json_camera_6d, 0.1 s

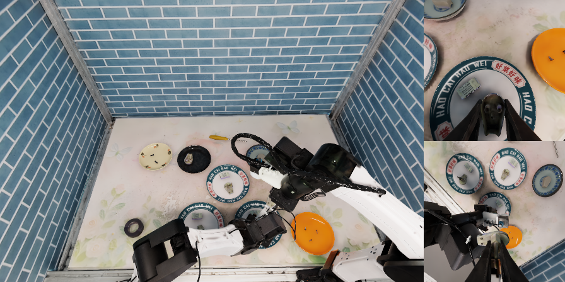R 184 162 670, -16 48 86, 60 -64 47, 12. L 185 302 848, 39 9 92, 80 46 -39, 36. Camera 899, -1 -62 -79
{"right": {"position": [0.184, 0.162, 0.670], "rotation": [-0.780, -0.599, 0.183, 0.604, -0.643, 0.471], "gripper": 0.012}, "left": {"position": [0.185, 0.302, 0.848], "rotation": [0.457, -0.882, -0.109, 0.799, 0.462, -0.386], "gripper": 0.036}}

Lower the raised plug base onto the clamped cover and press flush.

{"right": {"position": [0.184, 0.162, 0.670], "rotation": [-0.779, -0.600, 0.183, 0.605, -0.642, 0.471], "gripper": 0.000}, "left": {"position": [0.184, 0.307, 0.852], "rotation": [0.470, -0.876, -0.105, 0.794, 0.472, -0.384], "gripper": 0.031}}
